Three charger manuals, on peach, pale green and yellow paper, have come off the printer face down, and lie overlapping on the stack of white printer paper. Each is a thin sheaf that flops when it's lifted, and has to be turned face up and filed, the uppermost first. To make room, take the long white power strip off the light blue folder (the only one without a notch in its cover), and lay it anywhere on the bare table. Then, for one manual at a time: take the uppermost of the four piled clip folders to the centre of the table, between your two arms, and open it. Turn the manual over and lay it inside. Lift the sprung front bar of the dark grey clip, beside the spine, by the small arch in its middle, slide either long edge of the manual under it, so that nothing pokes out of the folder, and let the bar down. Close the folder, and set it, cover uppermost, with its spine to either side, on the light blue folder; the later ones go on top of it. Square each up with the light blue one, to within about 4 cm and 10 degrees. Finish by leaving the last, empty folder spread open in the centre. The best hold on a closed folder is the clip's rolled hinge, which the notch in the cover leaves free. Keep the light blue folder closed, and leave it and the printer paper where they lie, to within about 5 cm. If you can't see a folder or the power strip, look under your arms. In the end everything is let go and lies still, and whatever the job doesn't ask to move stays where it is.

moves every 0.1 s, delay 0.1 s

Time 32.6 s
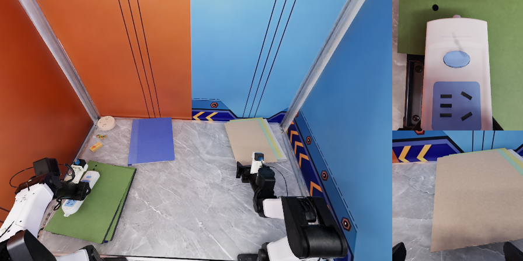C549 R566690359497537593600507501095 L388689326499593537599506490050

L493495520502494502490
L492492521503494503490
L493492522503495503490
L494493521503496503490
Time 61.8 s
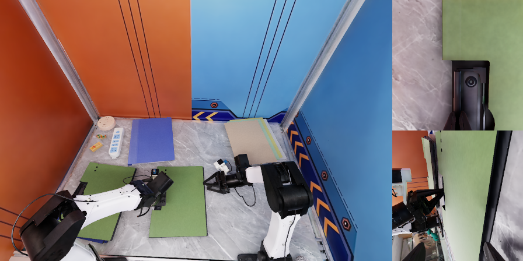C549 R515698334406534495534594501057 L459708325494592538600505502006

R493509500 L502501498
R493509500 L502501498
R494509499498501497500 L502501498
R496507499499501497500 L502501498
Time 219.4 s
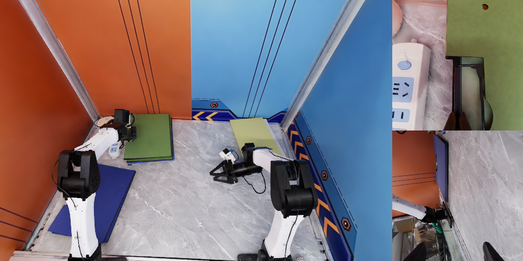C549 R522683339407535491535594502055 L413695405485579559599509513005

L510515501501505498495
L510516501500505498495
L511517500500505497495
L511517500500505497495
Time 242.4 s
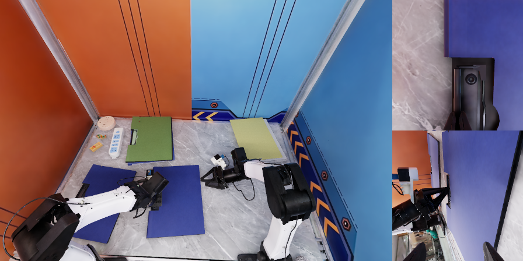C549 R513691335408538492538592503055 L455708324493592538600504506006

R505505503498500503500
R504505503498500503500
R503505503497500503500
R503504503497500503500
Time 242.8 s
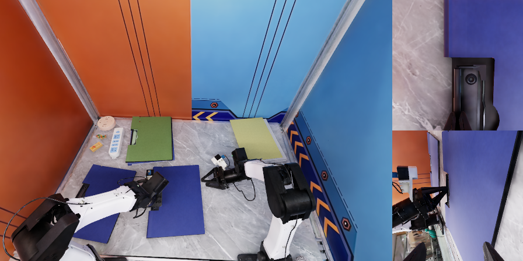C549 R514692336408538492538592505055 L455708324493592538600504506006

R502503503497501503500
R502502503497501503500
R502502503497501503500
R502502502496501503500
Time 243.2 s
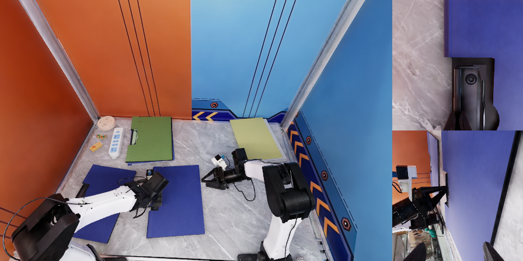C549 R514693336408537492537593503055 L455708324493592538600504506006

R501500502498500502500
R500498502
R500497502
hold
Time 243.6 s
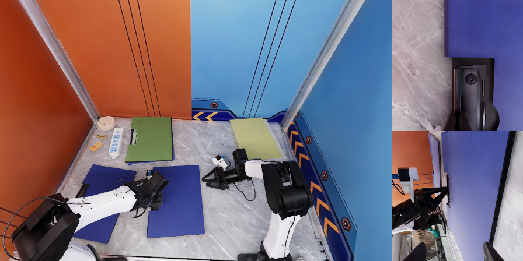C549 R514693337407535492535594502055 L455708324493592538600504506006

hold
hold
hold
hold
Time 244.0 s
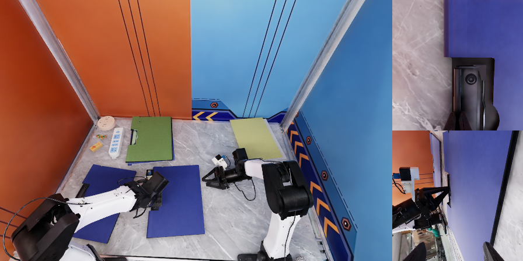C549 R514692336407535491535594502055 L455708324493592538600504506006

hold
R498511501
R495520501
R494528501
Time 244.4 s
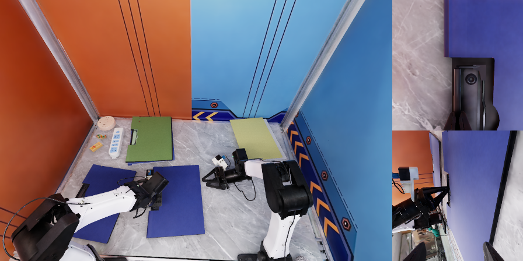C549 R514695337407535491535594502055 L455708324493592538600504506006

R492531499
R489522498
R484513496
R482506496
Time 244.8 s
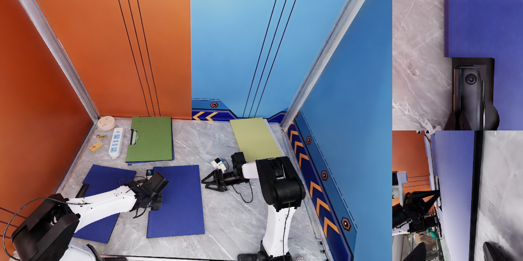C549 R513701338406534492534594501055 L455708324493592538600504506006

R482506495
R484506496499501497500
R486506497499501497500
R489502497499502496500
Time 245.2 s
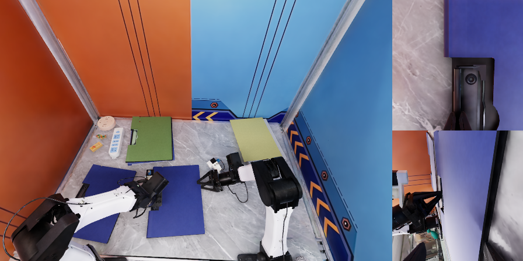C549 R508701337406532491532595502055 L454708324493592538600505507006

R491498496499501496500
R492494494500500496500
R492490494501500497500 L502500501
R492486494501499497500 L502500501
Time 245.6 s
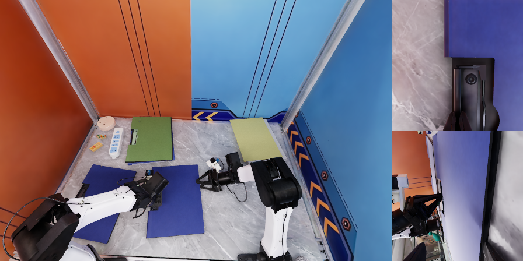C549 R508701338406534492534594499055 L454708324492592538600506508006

R492482493 L502500501
R492480494 L503500500
R493478496 L503500500
R487477497 L502500500
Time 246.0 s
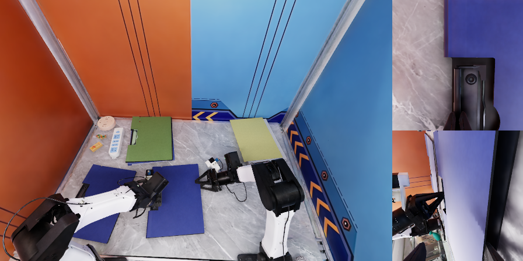C549 R507698336407535491535594498055 L454708324492592538600506507006

R481476498
R483480498503500499500
R488485501504501499500
R494489504504502499500
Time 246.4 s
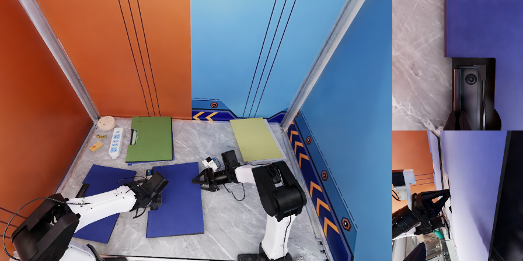C549 R503694335407534489535594497055 L454708324492592538600506506006

R496491504505502499500
R496491503505501499500
R496491503505501499500
R496492502505501500500
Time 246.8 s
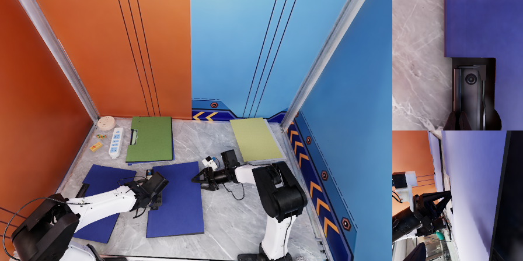C549 R503693336407535490535594498055 L454708324493592538600505506006

R497495501503500500500
hold
R501503499
R501503499
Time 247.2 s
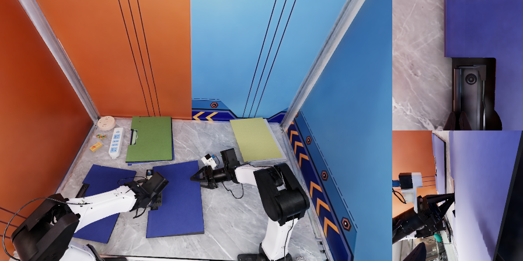C549 R502691336407535492535594501055 L454708324493592538600505506006

R501503498
R501503498
R501503498
R501502498
R501502499
R501502499
hold
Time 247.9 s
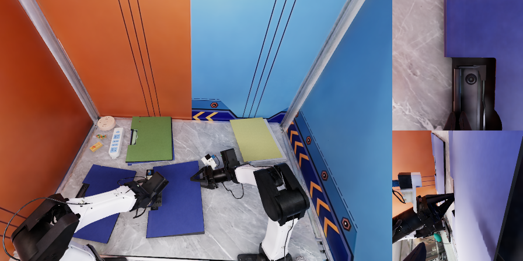C549 R502691336407536492536593501055 L454708324493592538600505506006

hold
hold
hold
L500500500501500500514
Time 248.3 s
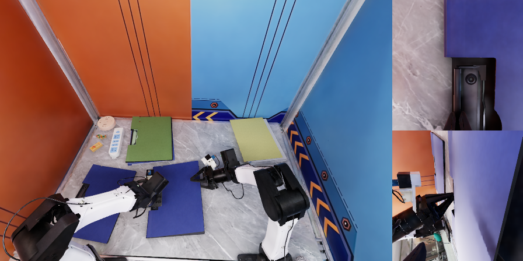C549 R502691336407536491536593501055 L454708324493592538600505506006

L500500500501500500514
L499500500500499500512
L498501498
L497501498
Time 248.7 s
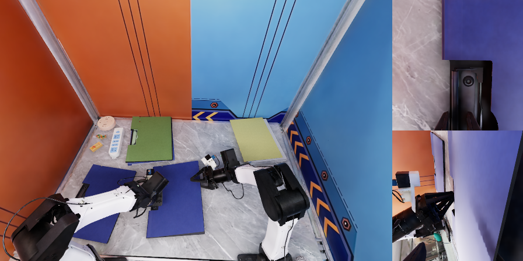C549 R502692336407536491536593501055 L455708325494592539600504507018

L497501498
L498483498
L498466498
L493448499502500499505
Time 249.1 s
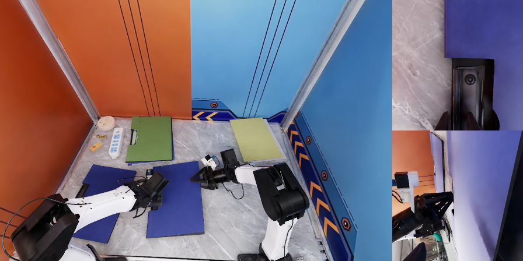C549 R502692336407536491536593500055 L455705324493592538600504507018

L486441499504500496505
L479449494506499493517
L475457493507499490515
R495490500501501500500 L478463493509499487523
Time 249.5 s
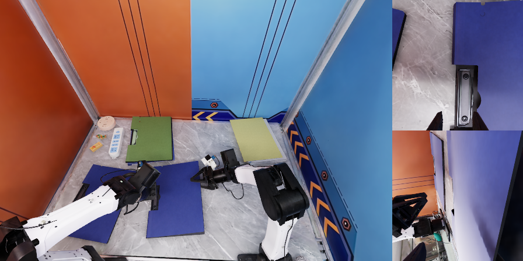C549 R502692336407536491536593500055 L451685326502587548599492510037

R491482500501502500500 L480469492510500486516
R486465500501505500500 L483471493511500485524
R480449500502506500500 L486470495512501483516
R475439500503508500500 L489469497512501482523
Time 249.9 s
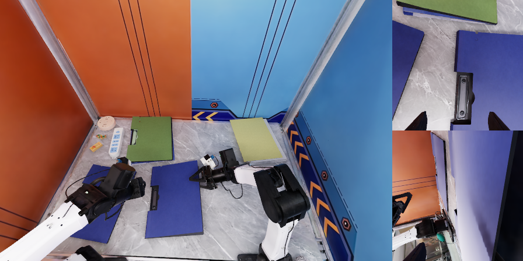C549 R499686335407535492536593498055 L444673324514578560596473512067

R473439501503510500500 L491468498511502480515
R469444503501511499500 L495469496509504478508
R466447505501513499500 L496470495508505477500
R462449506502513499500 L499472491505506476500
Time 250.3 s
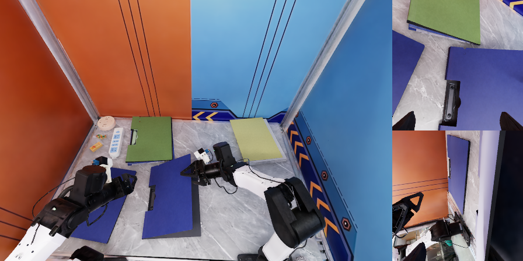C549 R489670333407536496536593497055 L437661323526566570587452512081

R460450506502514500500 L502473488503508475500
R457452506503515500500 L504473485502510473500
R455455506503515501500 L505470484502511472500
R453459506503514501500 L509473487503511480500
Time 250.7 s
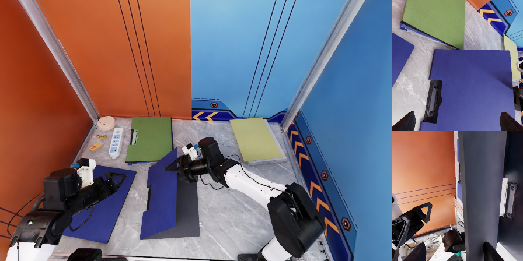C549 R475660332407537502537593494055 L433655320540556572572432514081

R451463507503514501500 L514478491504511487500
R449474508501513501500 L516486494504511494500
R448485507500512499500 L511490497504508497500
R448494507499510499500 L508490499504506498500
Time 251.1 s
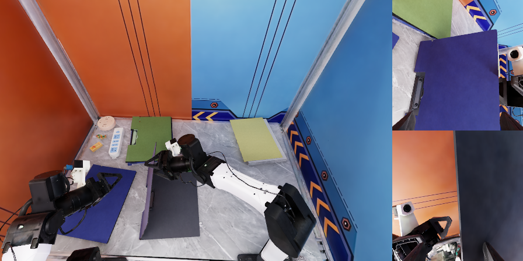C549 R457650330407535507535594495055 L434652318549552570565425510081

R448496506500509499500 L506491500504505499500
R448499506501508500500 L504492501503504500500
R448501505501508500500 L502494501503502500500
R465499506501508500500 L500497502
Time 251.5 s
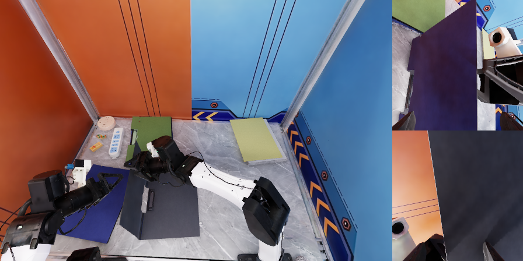C549 R439651329407536507536593494055 L436650317553549569565424505081

R483497508501508500500
R498494509501508501500
R500491510502507502500
R500490510502506502500
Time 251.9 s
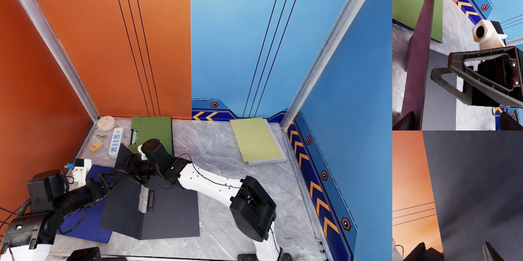C549 R435653329408538509537592492055 L436649317553549569564424505081

R500490508502505502500
R521489509503503501500 L479514499500500500492
R543488510503502500500 L459527497500500500492
R561490514504500495500 L445545493498500500486
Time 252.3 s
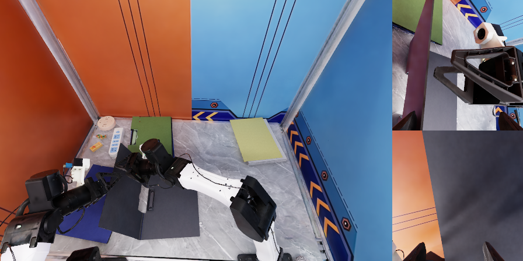C549 R438654331409539514538592490055 L428650320548548573565424506074

R569489520506499490500 L452558487497506499490
R567493521508497484500 L463565483499511498485
R566506517507495478500 L468566483503511498490
R565513515506494474500 L476566485505511499486
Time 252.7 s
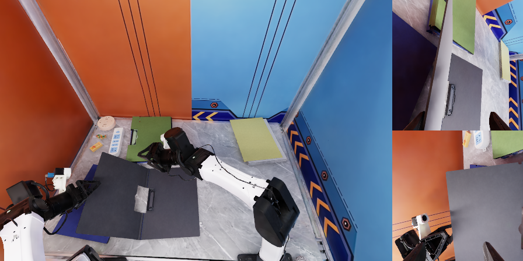C549 R459650342415548521548587494055 L408672319548553570563424514056

R566513515506493473500 L480566488506509501491
R568512514506493473500 L485560493507508503488
R569513514506494472500 L487557495507505503492
R570516515506495471500 L483539496506504502500
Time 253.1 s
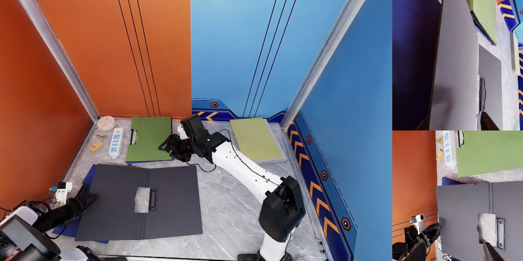C549 R478651351428565525567574500055 L400695316553552567563423509040

R569519516505495470500 L478523496505502502500
R569522517504495470500 L470505496504502501500
R569526519503495469500 L466494496503501501500
R570528519502496469496 L481492494
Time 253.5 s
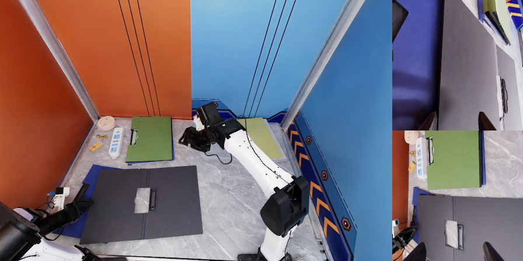C549 R498651360447578532584554506055 L387701317550551571568427504040

R570526519502496469500 L501495491498502494500
R569523519502496470500 L516498490495502491500
R569521520502496470500 L516499491495502490500
R569520521502496470500 L514499492495501491500
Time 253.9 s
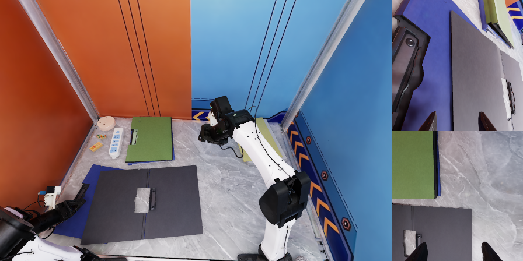C549 R519655369469587538595530508053 L384700317549550571570429502040

R569519522502497470500 L514499492495501491500
R568519522502497470500 L512498493495500492500
R568517523502497471500 L510498495496500493500
R548514514500497478500 L507499496497500495500
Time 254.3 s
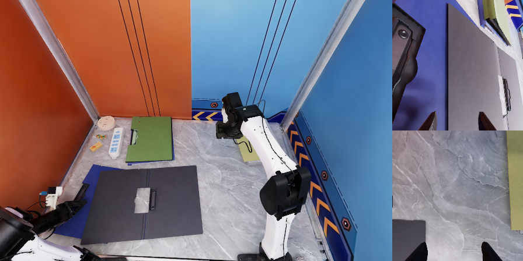C549 R539659377494590543600503508053 L387700316552550569567426503040

R528511506499497486500 L504499498498500496500
R510507500498497493500 L502500499
R503507498498497496500
R501507497497497498500
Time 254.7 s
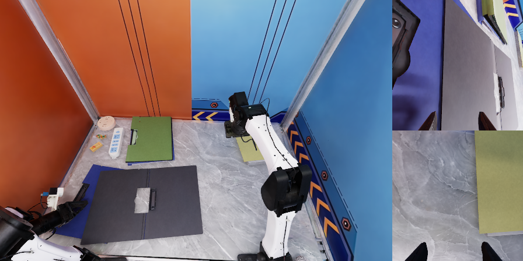C549 R547660380503590544599492508053 L388700315554549568564423505040

R501507497497498498500
R500507496497498499500
R500507496497499499500
R500507496497500500500
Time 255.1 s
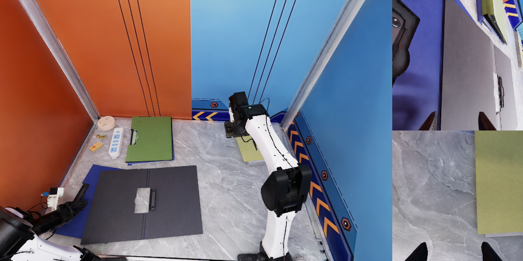C549 R547660380503590544599491510053 L388700315554549568564423505040

R500507497497500500500
R500507497
R500505497
R500503498
